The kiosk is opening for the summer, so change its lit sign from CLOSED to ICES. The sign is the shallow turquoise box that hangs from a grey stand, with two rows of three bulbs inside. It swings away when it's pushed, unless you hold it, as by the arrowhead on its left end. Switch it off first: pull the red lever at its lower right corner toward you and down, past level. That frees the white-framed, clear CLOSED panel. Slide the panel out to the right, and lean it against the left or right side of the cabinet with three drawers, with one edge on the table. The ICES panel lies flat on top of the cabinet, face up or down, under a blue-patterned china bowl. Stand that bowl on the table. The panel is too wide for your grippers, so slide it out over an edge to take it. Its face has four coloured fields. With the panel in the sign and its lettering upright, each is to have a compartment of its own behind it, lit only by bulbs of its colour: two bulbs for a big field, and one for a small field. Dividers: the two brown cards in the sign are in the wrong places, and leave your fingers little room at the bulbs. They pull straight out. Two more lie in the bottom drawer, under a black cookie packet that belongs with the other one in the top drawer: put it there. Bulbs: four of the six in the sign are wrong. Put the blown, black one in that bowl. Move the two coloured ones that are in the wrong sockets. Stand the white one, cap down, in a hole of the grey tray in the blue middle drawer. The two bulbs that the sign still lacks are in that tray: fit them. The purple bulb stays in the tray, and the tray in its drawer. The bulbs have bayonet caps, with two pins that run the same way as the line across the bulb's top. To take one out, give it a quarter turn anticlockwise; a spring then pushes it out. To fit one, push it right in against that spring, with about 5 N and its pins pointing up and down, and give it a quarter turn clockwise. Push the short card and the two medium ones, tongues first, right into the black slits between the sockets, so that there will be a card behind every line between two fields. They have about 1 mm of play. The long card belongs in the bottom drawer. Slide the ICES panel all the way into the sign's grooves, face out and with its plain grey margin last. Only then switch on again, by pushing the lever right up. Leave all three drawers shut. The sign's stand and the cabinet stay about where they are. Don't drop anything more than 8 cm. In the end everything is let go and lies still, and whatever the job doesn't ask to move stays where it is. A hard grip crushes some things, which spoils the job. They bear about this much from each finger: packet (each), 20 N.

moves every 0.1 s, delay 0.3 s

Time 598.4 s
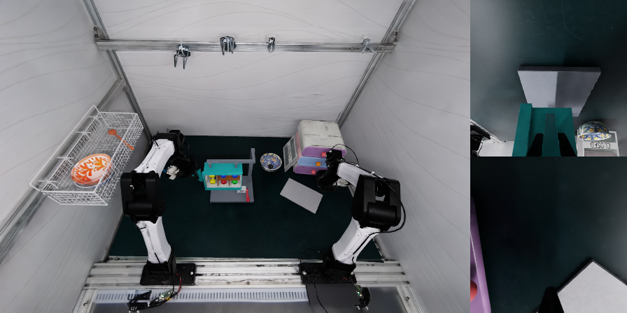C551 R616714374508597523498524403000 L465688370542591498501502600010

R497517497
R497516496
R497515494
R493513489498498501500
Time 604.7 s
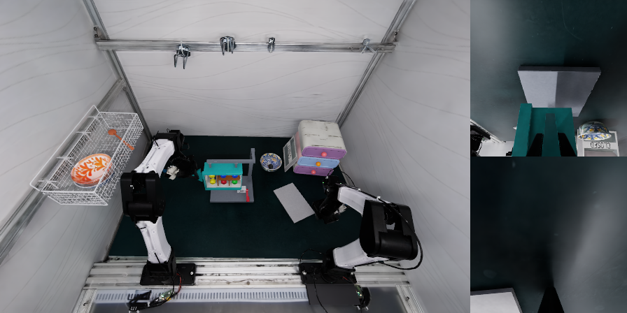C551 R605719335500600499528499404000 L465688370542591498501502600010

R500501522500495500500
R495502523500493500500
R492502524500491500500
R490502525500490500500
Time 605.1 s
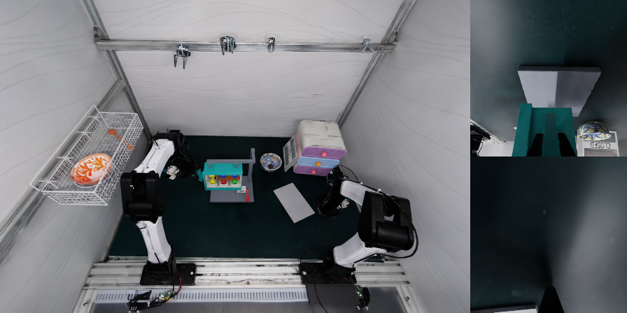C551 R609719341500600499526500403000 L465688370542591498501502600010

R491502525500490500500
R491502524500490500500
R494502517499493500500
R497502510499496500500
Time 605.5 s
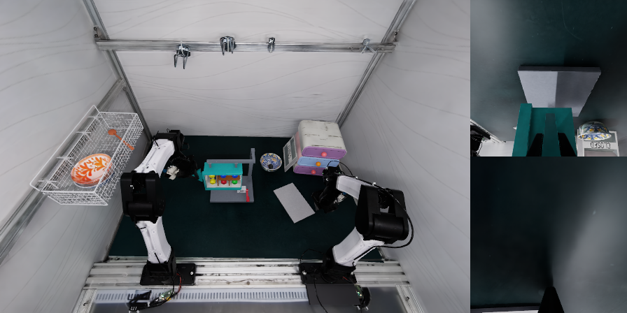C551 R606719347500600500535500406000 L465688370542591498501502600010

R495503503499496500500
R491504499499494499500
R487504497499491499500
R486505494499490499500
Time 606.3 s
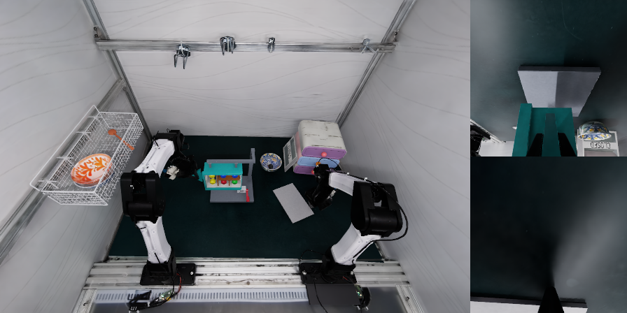C551 R600720349500600498549498413000 L465688370542591498501502600010

R488501492501486500500
R487500493501486500500
R487500493501485500500
R487500493501485500500
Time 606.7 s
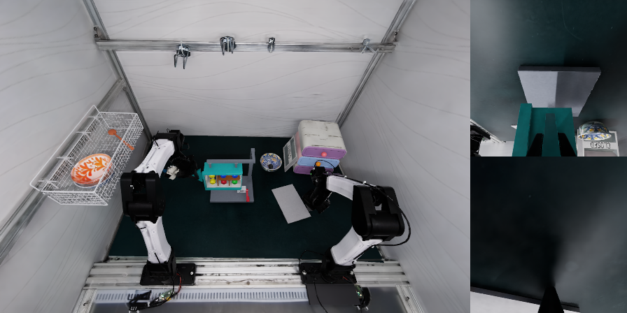C551 R596720345500600498561498420000 L465688370542591498501502600010

R486500494502485500500
R486500494502485500500
R486500495502484500500
R486500496502484500500
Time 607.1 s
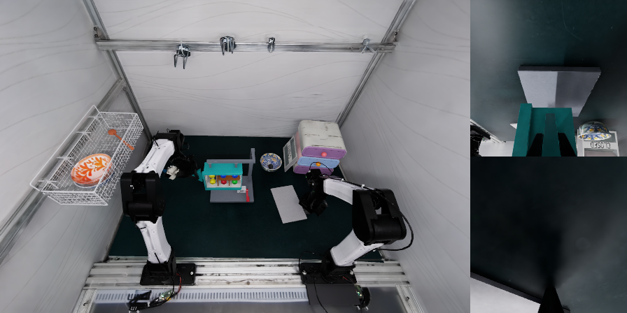C551 R592720342500600498572498431000 L465688370542591498501502600010

R486500497502484500500
R486500497502484500500
R486500497502484500500
R485500498502483500500
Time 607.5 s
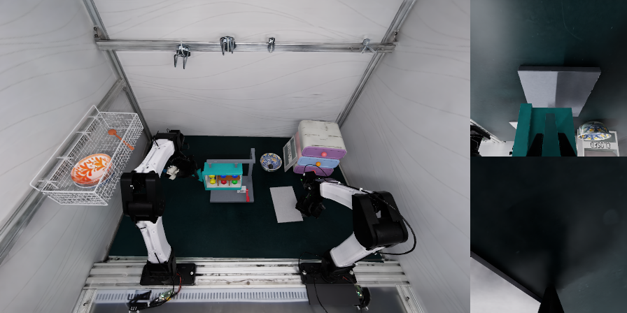C551 R587720339501600497581498442000 L465688370542591498501502600010

R485500498501483501500
R484500498501483501500
R484500498501482501500
R483500498502482501500
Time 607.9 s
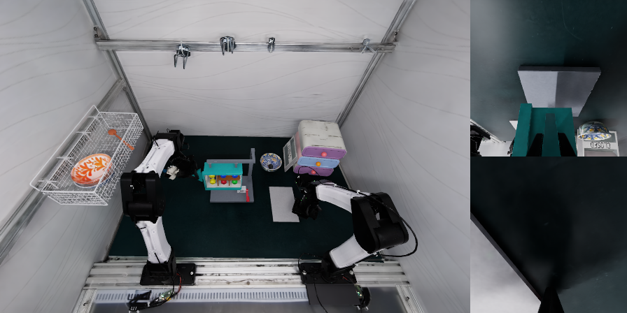C551 R582720337501600498591498459000 L465688370542591498501502600010

R483500499502482501500
R484500499502482501500
R483500500502482501500
R483500500501482501500
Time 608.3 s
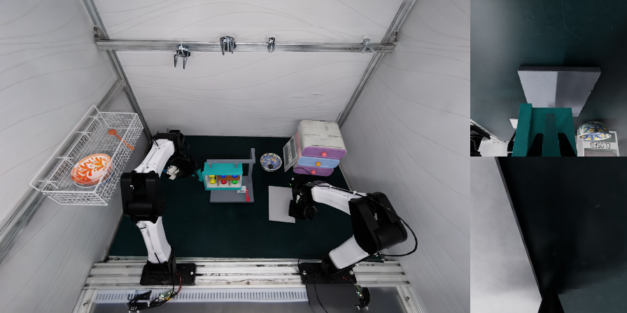C551 R577720335501600498597498476000 L465688370542591498501502600010

R482500501501482501500
R482500502501483501500
R481500504501483501500
R480500506502483501500
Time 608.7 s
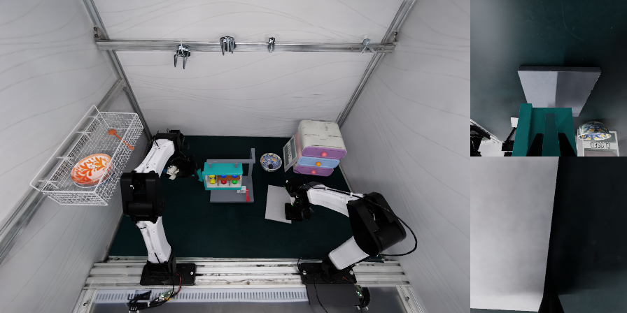C551 R573720333501600498600498493000 L465688370542591498501502600010

R485500507502488501500
R486501507501489500500
R486501508501490500500
R485501508501490500500
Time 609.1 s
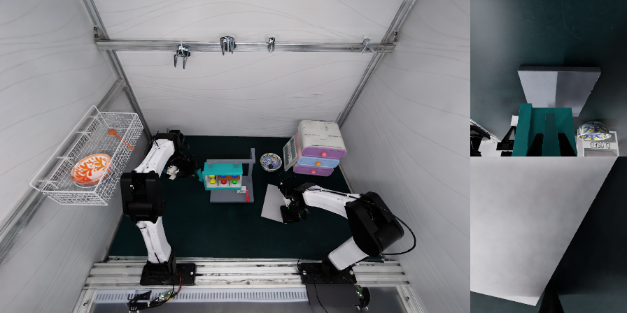C551 R568720332501600498599499510000 L465688370542591498501502600010

R488501508501493501500
R489500508501493501500
R488501508501492501500
R486501508501491501500
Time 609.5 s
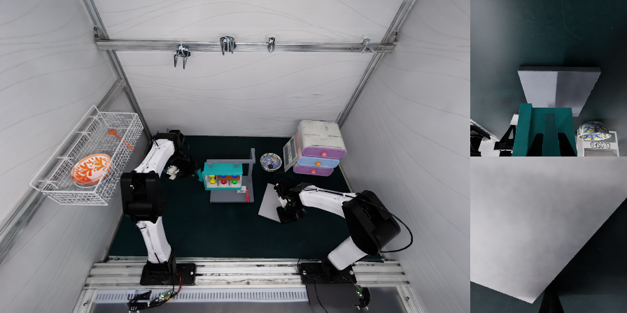C551 R565720332501600498598499520000 L465688370542591498501502600010

R487501507501492500500
R490501507501495500500
R493501508501497500500
R495501508
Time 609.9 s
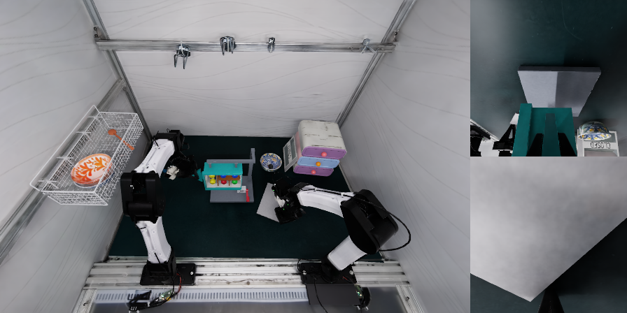C551 R562720332501600499596499528000 L465688370542591498501502600010

R495501508
R496501506
R498500504
R499500502
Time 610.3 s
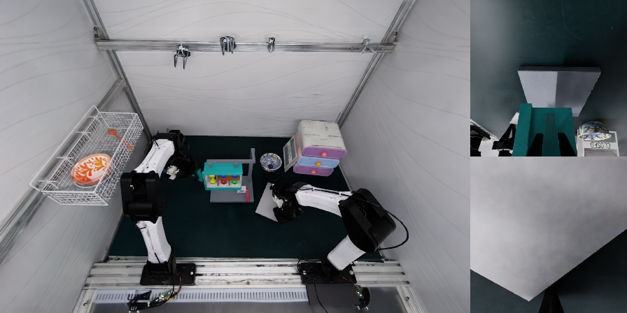C551 R561720332501600499595499531000 L465688370542591498501502600010

hold
hold
hold
hold
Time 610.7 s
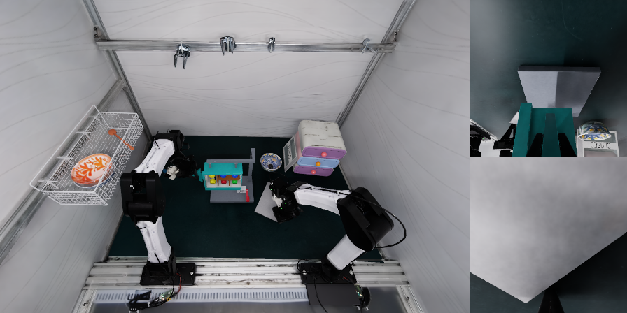C551 R561720333501600499595499531000 L465688370542591498501502600010

R507496505501496500500
R514492510501492500500
R520490517501487500500
R524488522502483500500
R523491525503478499500
R521494526503474498500
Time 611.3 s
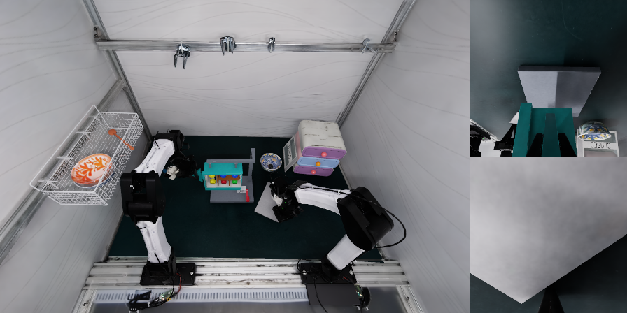C551 R562719335501600499593499535000 L465688370542591498501502600010

R520497527503471497500
R520500528503471496500
R520501528504470496500
R519501531505471497500
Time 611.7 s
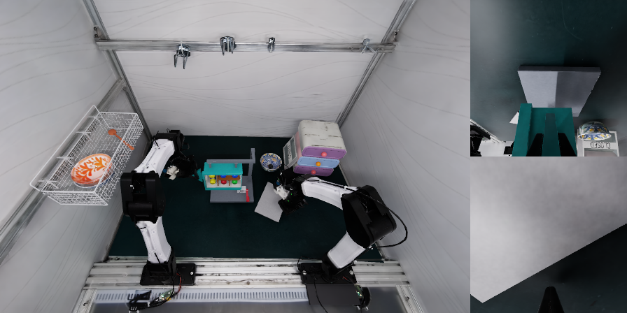C551 R568716344501600504585497552000 L465688370542591498501502600010

R518500533505470497500
R517499535506471498500
R517499534506470498500
R517500534506471498500
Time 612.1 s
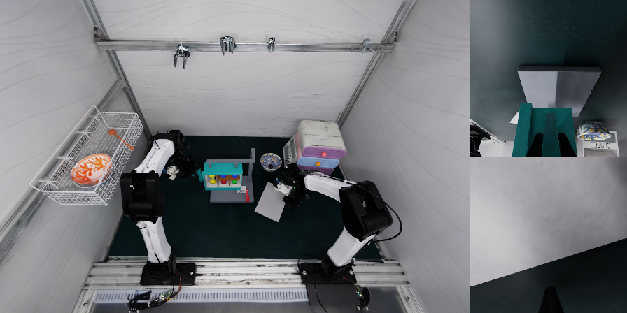C551 R575717352504600507568492573000 L465688370542591498501502600010

R517500534505471497500
R517500534505471498500
R512501531505472498500
R508501527504474499500
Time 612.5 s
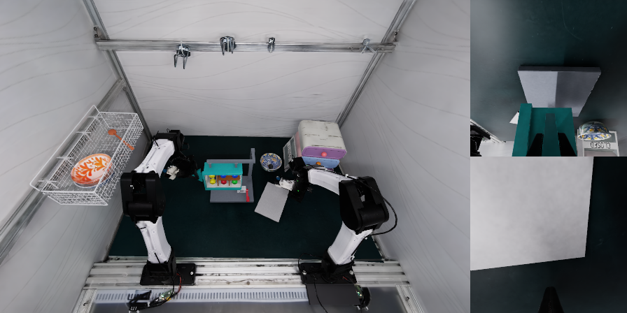C551 R580717363504599514546486588000 L465688370542591498501502600010

R496503521503478500500
R489504517502482501500
R482505512501486502500
R479506510500488502500
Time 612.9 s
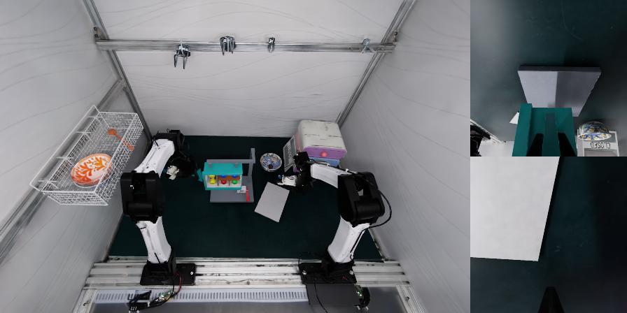C551 R585717373503598519519481596000 L465688370542591498501502600010

R474506509500489503500
R474506509500490503500
R482504505499494503500
R490502502499497503500
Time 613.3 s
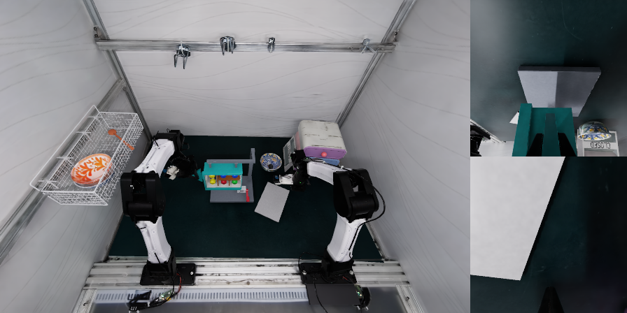C551 R581718377502598520507480598000 L465688370542591498501502600010

R493502495499498503500
R492504488499497503500
R492504488499497503500
R492504484498498503500
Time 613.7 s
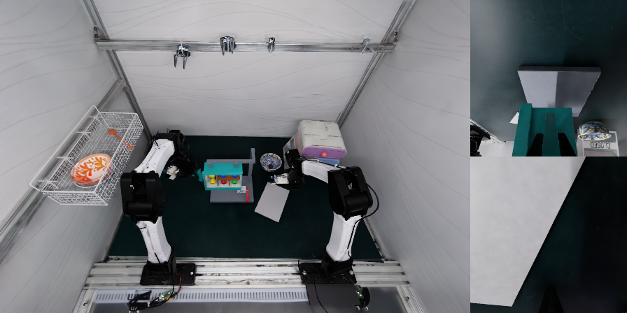C551 R577719379501598521501479598000 L465688370542591498501502600010

R492503481497498503500
R492503479496498503500
R493503479496499503500
R495503478495499503500
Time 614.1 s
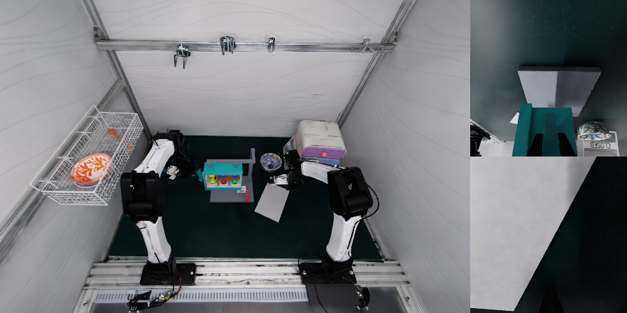C551 R576720378501598522499478598000 L465688370542591498501502600010

R496503477494500503500
R496503475493500503500
R496503475493501503500
R497502476494501503500
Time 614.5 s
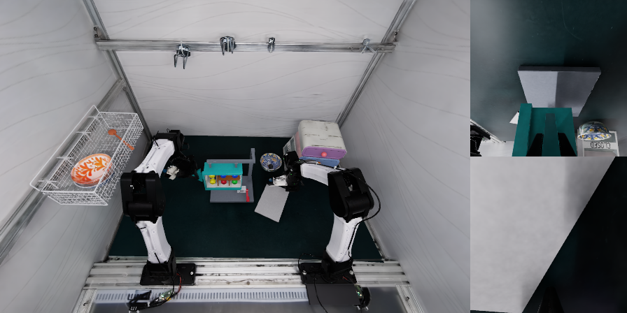C551 R575720377500597523498477597000 L465688370542591498501502600010

R497503478494501503500
R498502480494501503500
R498502481494501503500
R498502482494501503500
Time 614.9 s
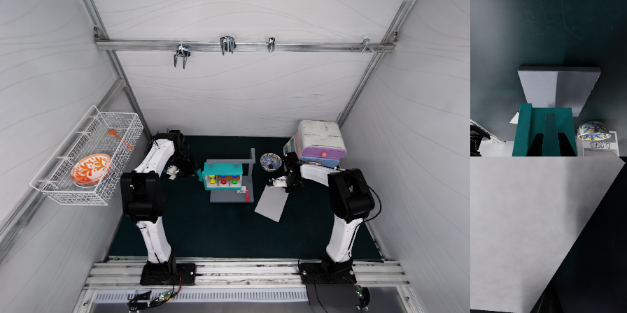C551 R574720375500597522498478597000 L465688370542591498501502600010

R498502482494501503500
R498502483495501502500
R499502487496501502500
R500502492497500501500
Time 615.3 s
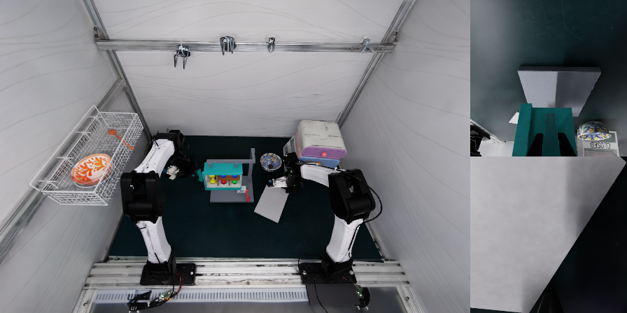C551 R574720374499598521498479598000 L465688370542591498501502600010

R500502497
R501502499
R501502499
R501502499
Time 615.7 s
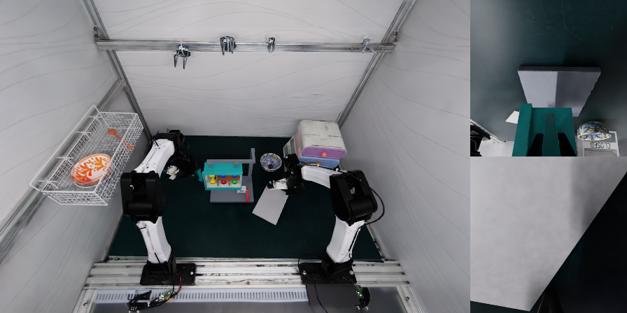C551 R573720371498598518499482598000 L465688370542591498501502600010

R501502499
R501502499
R501502499
R501502499
R501502499
R500502499
R500502499
R499502493498500500500
R499502487496501500500
R498502481495501499500
R497502475494501499500
R496502472493501499500
R496502471493501498500
R496502473493500498500
R496502473493500498500
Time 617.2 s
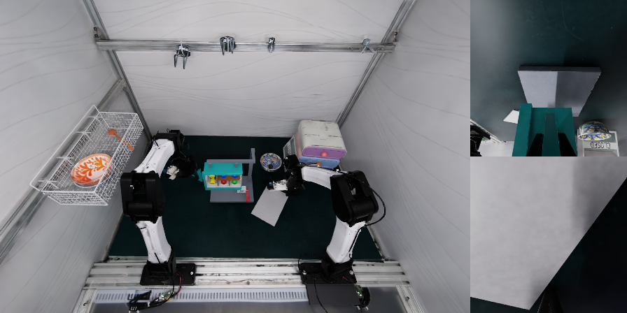C551 R573720368497599516499484599000 L465688370542591498501502600010

R496501473493500498500
R495501473494500498500
R494501473494500497500
R494501474494500497500
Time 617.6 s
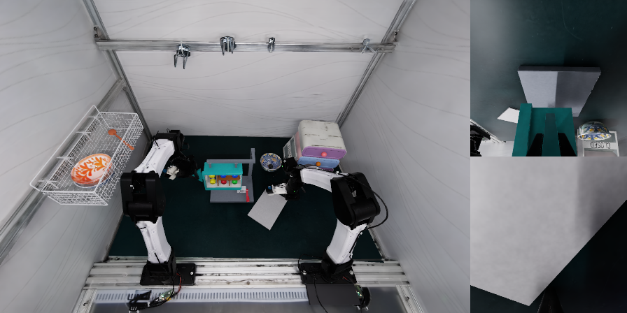C551 R571720362497599511499489599000 L465688370542591498501502600010

R494501475494499497500
R494501476495499498500
R493501476496499498500
R492501476496498498500
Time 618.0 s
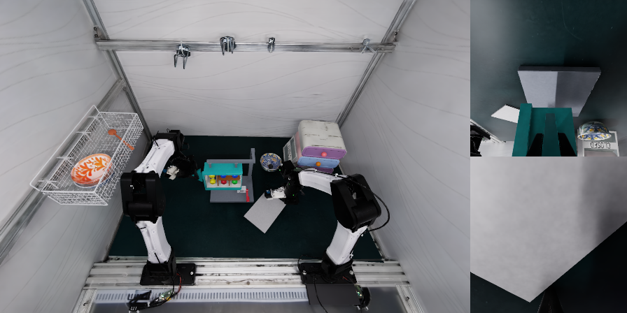C551 R569720355499600505497495600000 L465688370542591498501502600010

R491501477498498498500
R491501479499498499500
R491501479500497499500
R491501481500497499500
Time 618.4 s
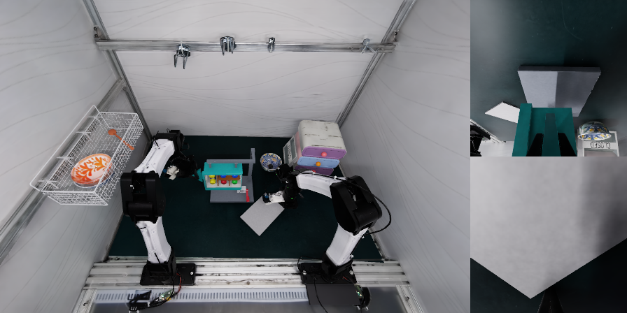C551 R566720349500600501495499600000 L465688370542591498501502600010

R490501483500497499500
R489500484501496500500
R500500500500500500500
R500500500
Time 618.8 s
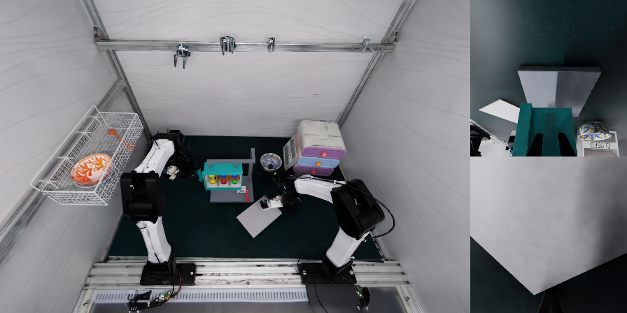C551 R564720343501600500491500600000 L465688370542591498501502600010

R501500505
R500500506
R500500506
R500500506
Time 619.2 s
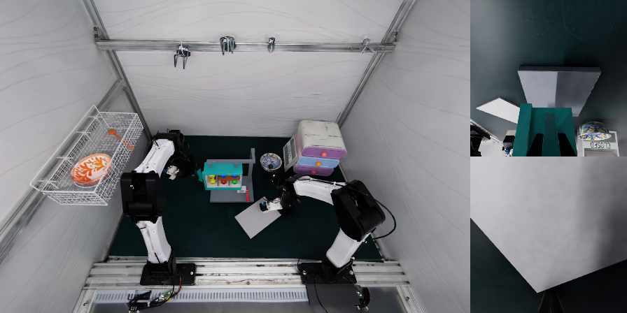C551 R563720341500600498490502599000 L465688370542591498501502600010

R500500506
R500500506
R500500506
R500500506
R500500506
R500500506
R500500506
R502496507 L501500500500500500509
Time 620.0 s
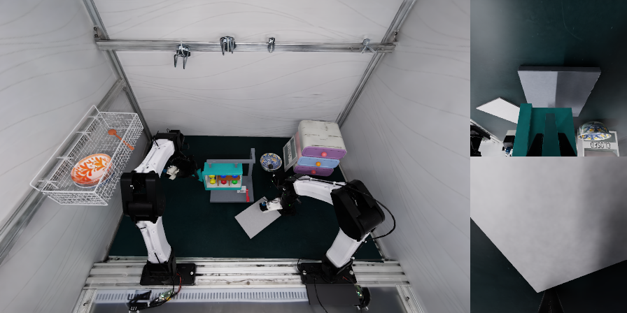C551 R563720341500600497490503599000 L465688370542591498501502600010

R504492508
R505488509 L500500500500500500514
R506484509 L500500500500500500508
R505482507502498502514 L496504499499500503511
R505480506502497503505 L490515496495499507506
R505478509506495507500 L489520496494499508514
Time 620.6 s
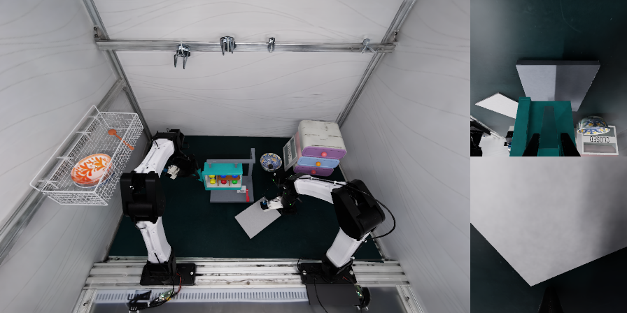C551 R564719342501600498492502600000 L467685371546589500501499600018

R504475513511494512500 L489520496494499507510
R503473517517492518508 L482520496496499507505
R502475517519491522508 L476519496498499505500
R500477518521489523509 L470514498501500503500
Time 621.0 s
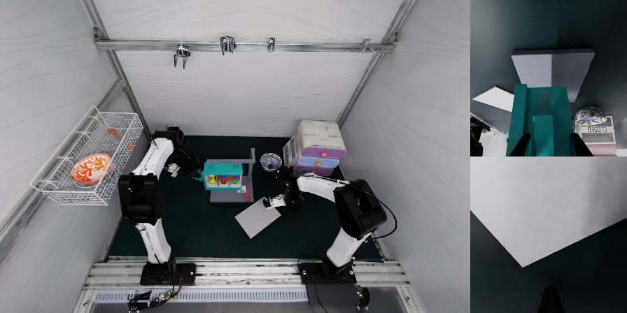C551 R567717345501600499492501600001 L468683372547588503501496600032

R496478521522488524506 L466508502505500502500
R494476523524488525508 L462502500510502503500
R493474524525487525505 L461499496513504503500
R493472524525487525507 L465496483515510505500
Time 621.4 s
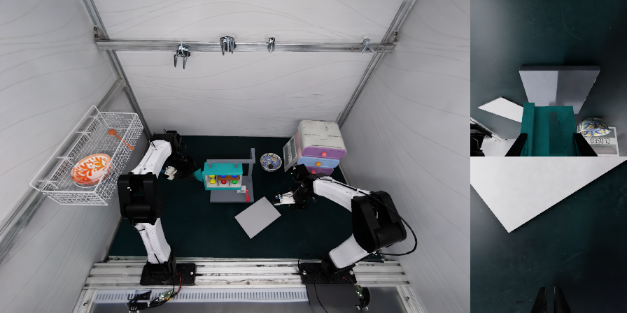C551 R573713348485598512491486599010 L462687370544590500501499600035

R492471524525487524505 L469493474516516507500
R490473519521489519500 L480494477514516507500
R490473518522489518505 L482497474513518508500
R492472517523489519505 L480500471512520509500
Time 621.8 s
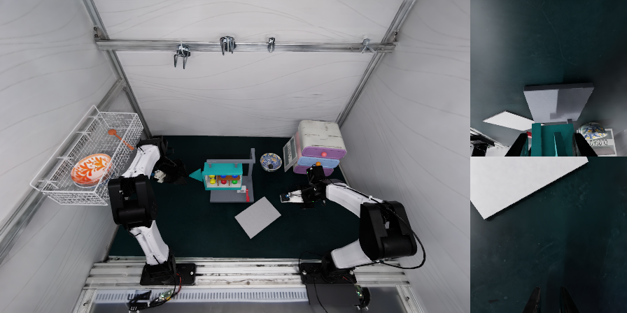C551 R576710354462588529491466594020 L450689365542590506506490599035

R493473515521490517500 L481501473510517508500
R495472516522490518505 L480500472511518509500
R494471517522489519505 L479501468511520509500
R493476513519490516500 L482502471509518508500
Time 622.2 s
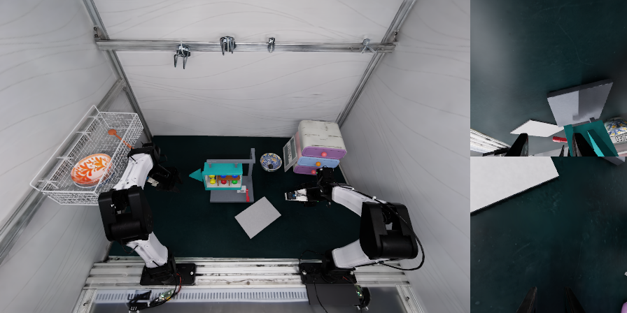C551 R577707358449577538494452588025 L445690356539592508523482596035

R495477512519491517505 L481501470510519509500
R495475512521490518505 L481502467510521510500
R495477510519491516500 L484502470508518509500
R495479507515492511500 L489501471509520509500
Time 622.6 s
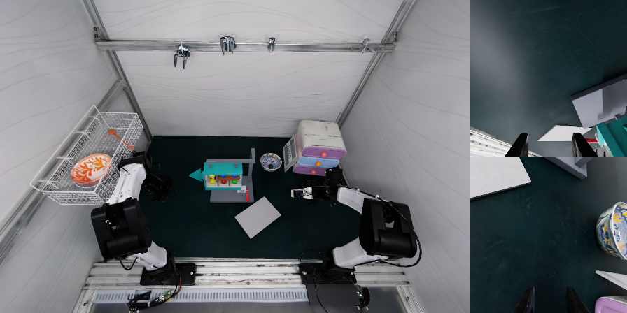C551 R578703362439565545497441581030 L441690348536593510537476590035

R491481503512493507500 L496502471509522510500
R492483501509494505500 L510505471508525511500
R493486500508495504500 L522504476508526512500
R494488499506496503500 L532504485507525511500
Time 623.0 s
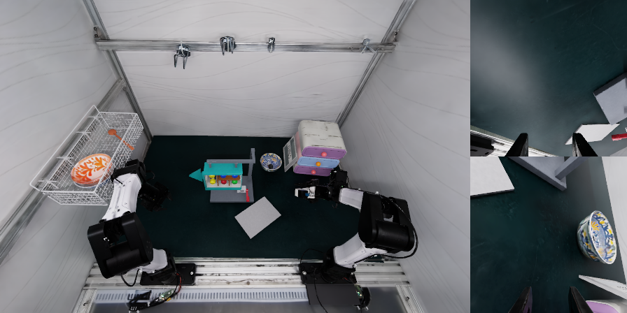C551 R579701365430552549501433574033 L438691338531594511554473580035

R495490499505497502500 L536504491507522510500
R497493498503498501500 L530504496506516509500
R498494499 L530504498506513509500
R500495500 L531504499507512509500
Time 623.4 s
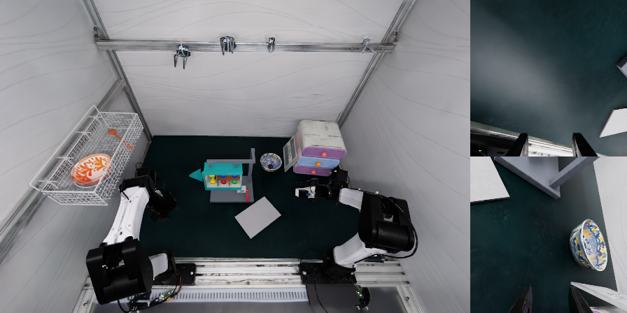C551 R577699366427548549501429571033 L447693329526596509576474560035

R500497500 L530503500506510508500
L531503501507510508500
L532503502507510508500
L531503502507509507500
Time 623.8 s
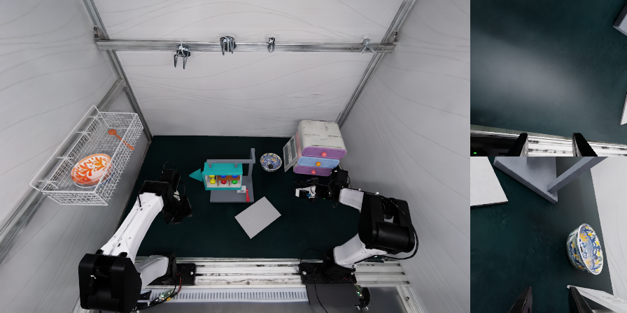C551 R577698366426546549501428569033 L460694325521597506589478539035

L532504502507509507500
L534505504507509508500
L534503505508509507500
L536501508509509506500
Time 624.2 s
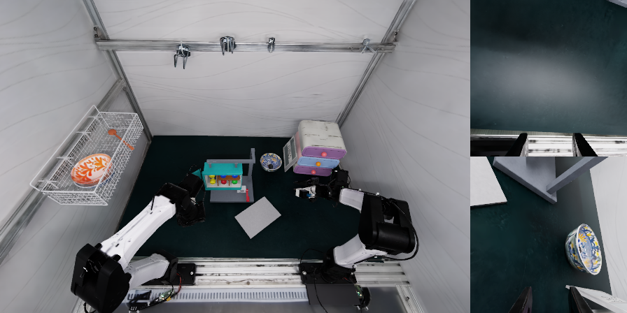C551 R577697366426546549501427569033 L472695322516598507596483521035

L539497510510510505500
L539497510510510504500
L541498509509512504500
L542499508509513505500
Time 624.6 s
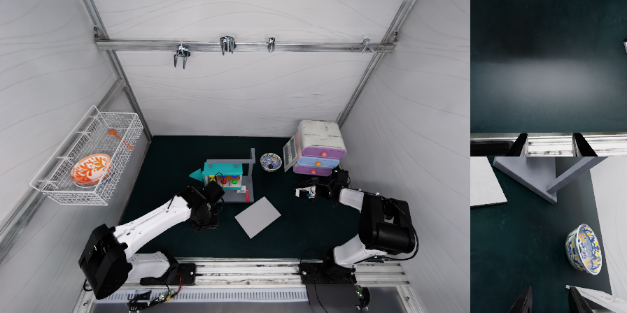C551 R577697366426546549501427569033 L483698318509599506600491504035

L536499508508511504500
L536500509508513504500
L535501509507515505500
L536503509506519506500
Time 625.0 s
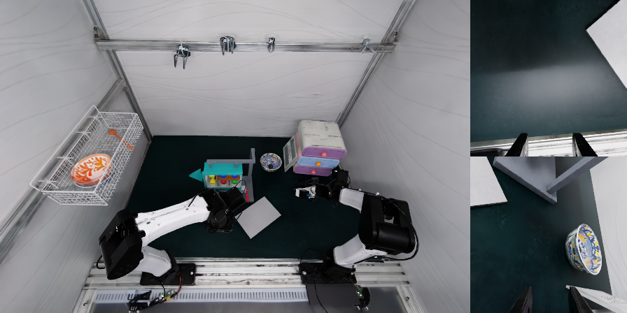C551 R577697366426546549501427569033 L498700317504599509599498484035

L535505509505521507500
L531506509505522508506
L531506509504524509506
L530507508504525510507
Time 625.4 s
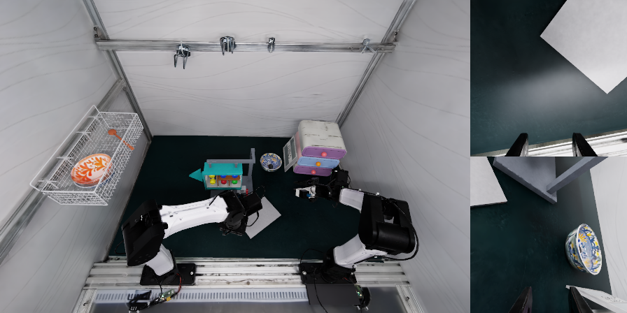C551 R577697366426546549501427569033 L508702317500599511595504468035

L529508508503526511500
L517505507503519508500
L515504507503518508500
L512503507502517508500
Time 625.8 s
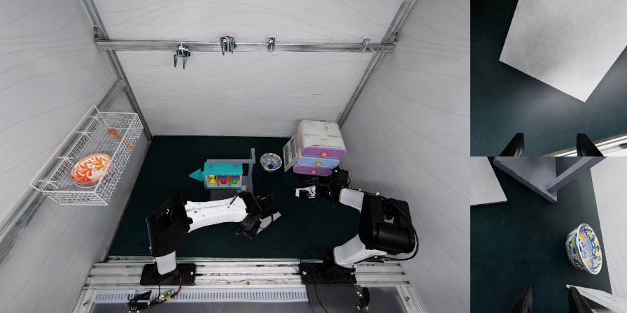C551 R577697366426546549501427569033 L518705318496599513585510449043

L517504507502517508500
L511504506502513506500
L507504505502511506505
L505502505503510505505
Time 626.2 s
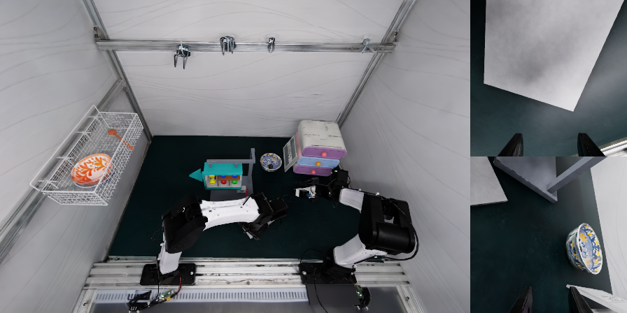C551 R577697366426546549501427569033 L524707318492599514574515434044

L509502506503509505500
L509503505503509505500
L509503505502509505500
L507503505502509505500
